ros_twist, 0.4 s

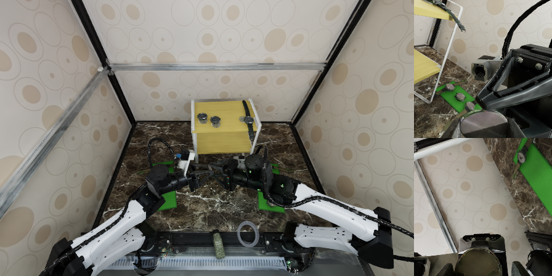R 200 23 299, 44 83 -34, -42 -15 -90, 50. L 200 44 298, 36 -93 -1, -84 -33 43, 39. Camera -119 53 876, 64 0 -77, 0 -100 1

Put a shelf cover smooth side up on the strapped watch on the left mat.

right_twist: {linear: {x: 0.021, y: -0.079, z: 0.017}, angular: {x: -0.22, y: -0.07, z: -0.05}}
right_gripper: {position: 0.049}
left_twist: {linear: {x: 0.009, y: 0.073, z: -0.016}, angular: {x: 0.13, y: 0.05, z: 0.00}}
left_gripper: {position: 0.035}
